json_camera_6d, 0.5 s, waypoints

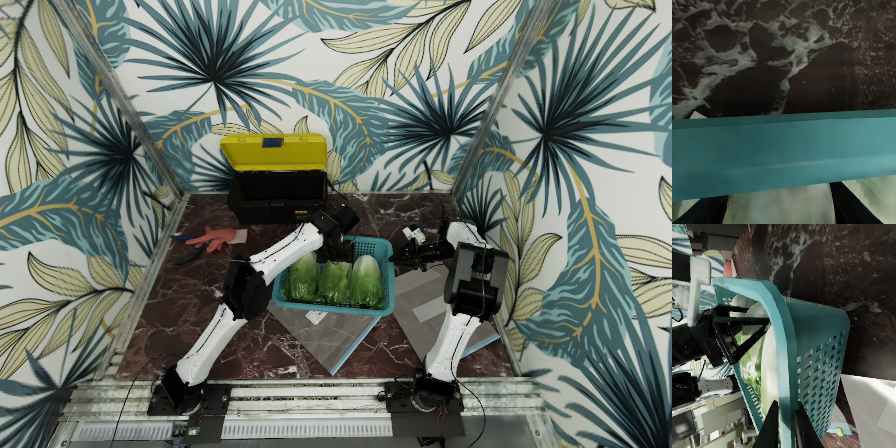R 179 113 897, -86 25 44, 50 59 64, 13. L 8 119 955, 16 47 87, 99 -2 -17, 71. Camera 883, 1 -62 -79
{"right": {"position": [0.179, 0.113, 0.897], "rotation": [0.102, -0.768, 0.632, 0.496, 0.590, 0.637], "gripper": 0.013}, "left": {"position": [0.008, 0.119, 0.955], "rotation": [0.060, -0.885, 0.462, 0.986, -0.019, -0.165], "gripper": 0.071}}

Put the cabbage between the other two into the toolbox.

{"right": {"position": [0.179, 0.113, 0.897], "rotation": [0.096, -0.772, 0.628, 0.497, 0.584, 0.642], "gripper": 0.006}, "left": {"position": [-0.001, 0.069, 0.892], "rotation": [0.041, -0.925, 0.379, 0.972, -0.050, -0.228], "gripper": 0.057}}
